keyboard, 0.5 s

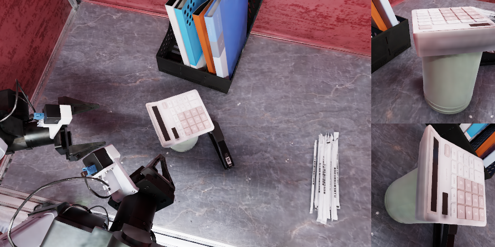R -63 477 56, 12 64 76, 74 -57 36, 49. L -211 550 164, 94 25 25, 26 -1 -97, 97. Camera 745, 1 96 29, 100 -1 0

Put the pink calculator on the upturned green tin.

esc
